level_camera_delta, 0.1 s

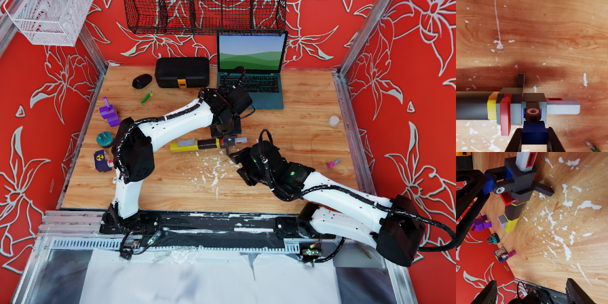R 33 744 339, -61 64 47, 41 76 -50, 62. L 8 753 464, 14 96 26, 99 -15 5, 25. Camera 869, 1 89 46, 100 -1 0

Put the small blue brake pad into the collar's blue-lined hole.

R500500500500500500501 L500503501499500501496
